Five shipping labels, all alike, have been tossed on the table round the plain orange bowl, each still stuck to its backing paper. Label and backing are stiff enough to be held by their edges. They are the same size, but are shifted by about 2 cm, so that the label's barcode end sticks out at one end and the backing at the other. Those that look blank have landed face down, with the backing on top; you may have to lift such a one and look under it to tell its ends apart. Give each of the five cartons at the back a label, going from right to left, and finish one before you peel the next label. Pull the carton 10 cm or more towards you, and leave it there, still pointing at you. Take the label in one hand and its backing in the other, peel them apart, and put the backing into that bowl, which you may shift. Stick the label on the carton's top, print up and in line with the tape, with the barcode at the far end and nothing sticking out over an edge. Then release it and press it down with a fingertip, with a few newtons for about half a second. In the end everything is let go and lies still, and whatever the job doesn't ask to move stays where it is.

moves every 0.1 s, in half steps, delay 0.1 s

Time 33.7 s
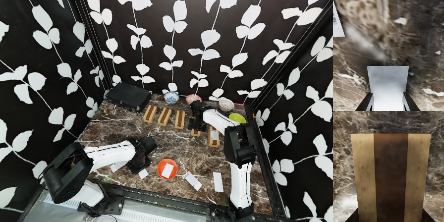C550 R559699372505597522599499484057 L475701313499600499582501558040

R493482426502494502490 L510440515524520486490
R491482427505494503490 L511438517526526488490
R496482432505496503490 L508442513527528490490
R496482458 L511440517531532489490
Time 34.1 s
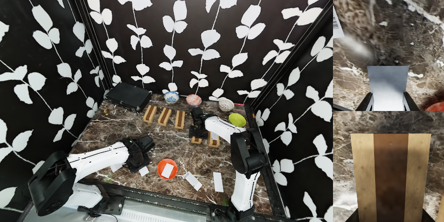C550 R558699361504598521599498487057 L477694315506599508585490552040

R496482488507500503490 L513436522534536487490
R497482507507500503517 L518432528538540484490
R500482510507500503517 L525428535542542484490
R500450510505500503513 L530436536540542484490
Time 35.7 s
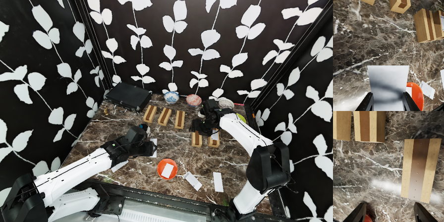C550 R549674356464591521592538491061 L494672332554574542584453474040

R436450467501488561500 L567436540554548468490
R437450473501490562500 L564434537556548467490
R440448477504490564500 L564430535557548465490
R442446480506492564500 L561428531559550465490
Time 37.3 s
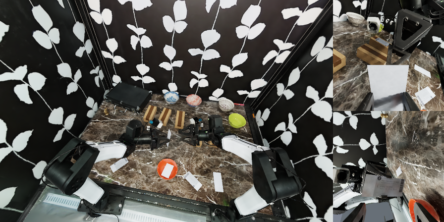C550 R526666345403520512519598491061 L513668343597520515521466408040

R498454500513488545500 L519430495567546464490
R501448496517490534500 L516424496569546463490
R505450491519490521500 L511428494558536469490
R507456491520492513500 L507436491547526477490
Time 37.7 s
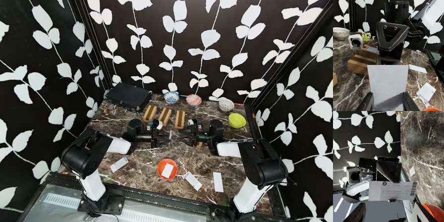C550 R525664346401504510503599490061 L515666343600507500501481402040

R507468493515494508500 L504442489538516482490
R507482495511496504500 L503450495530512487490
R507490495509496503500 L504458499526508488490
R507496495506498501500 L504460501525506490490
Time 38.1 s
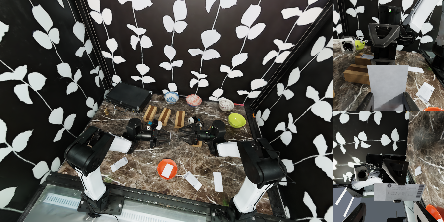C550 R525660346400500508500600496061 L516663342600503495495488401040

R504500497 L502466502521504491490
R502504498 L502480502513502494490
L500488500506500497490
L500494502
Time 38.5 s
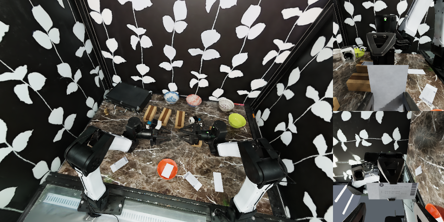C550 R525660345400499507499600497061 L516659342600499493493498400040

hold
hold
R495502507 L500498502544500497490
R490502514 L500500500588498495490
R481502523 L500500500624498491490
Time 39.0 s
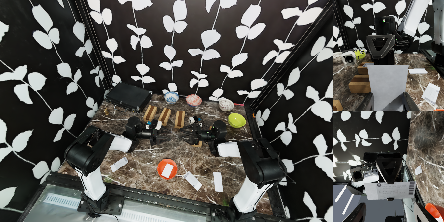C550 R525660345400500507499600496061 L516659342600499492493513401040

R473498532 L500502500642498491490
R467492537 L500502500652498489490
R462492532 L498502500648498490490
R469492525 L500502500614498493490
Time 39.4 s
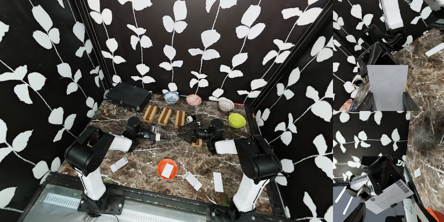C550 R523661349400500507499600497061 L516658342600499492495568427040

R475494520 L500502500616498493490
R476494518 L500504500626498491490
R480492515 L500504500598498493490
R477492512 L500504500562500497490
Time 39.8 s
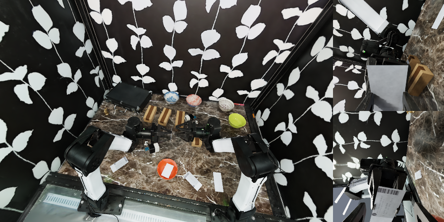C550 R520662351400500507500600496061 L516658342600499492499599485040

R477492512 L500506500528500500490
R477492512 L500506500510500502490
R477492512 L500508500
R479492511 L500508498
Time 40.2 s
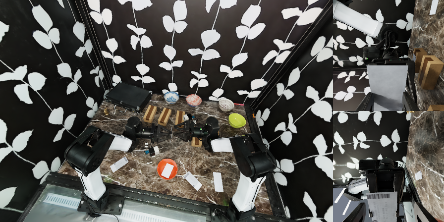C550 R518662351400500507500600496061 L516658342600499491501600499040

R479492511 L498506498
R481492511 L498504498
R485492510
R487492510
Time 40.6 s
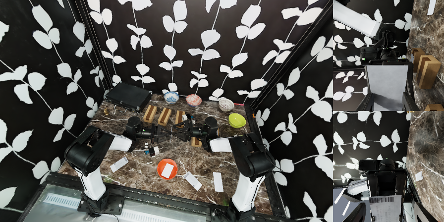C550 R516662351400500507500600496061 L516659342600501492499600498040

R489492510
R489492510
R489492510
R491492507
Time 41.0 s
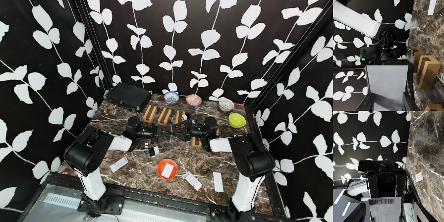C550 R516661352400500507500600497061 L516659342600501492499600498040

R495496505
hold
hold
hold
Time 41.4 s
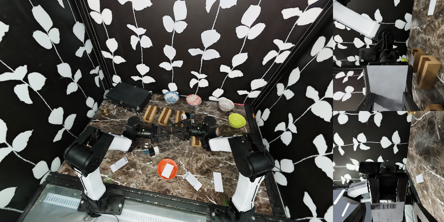C550 R515661352400500508500600497061 L516659342600501492499600498040

hold
R500496500500500500467
R502492500500500500467
R500492500500500500483
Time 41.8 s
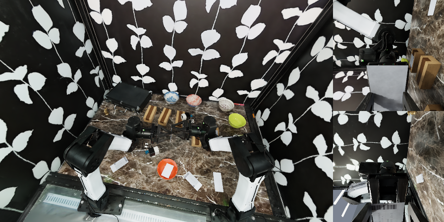C550 R515661352400500508500600497043 L516659342600501492499600497040

R500492498500500500489
R502492498500500500489 L502498498502500498520
R502492498500500500489 L502498498502500498520
R502490500 L502498488502500500515
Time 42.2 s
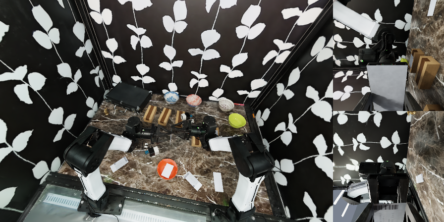C550 R515661352400500508500600497040 L516659342600501492499600497052

R502490500 L503502477
R502488500 L503502467
R502488498 L505500467
R502488498 L508498472
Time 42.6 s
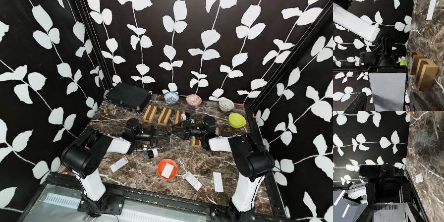C550 R515661352400501508500600495040 L515659338600501491499600496059

R502488500 L506498483
R502490500 L506498487504494499500
R502494500 L505500493504494499500
L505500491
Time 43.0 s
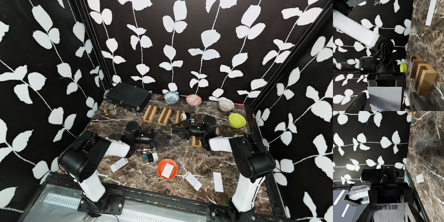C550 R515660352400500508500600497040 L515659333600501490499600496059

L505500491
L504498489
L507496493
L506496499
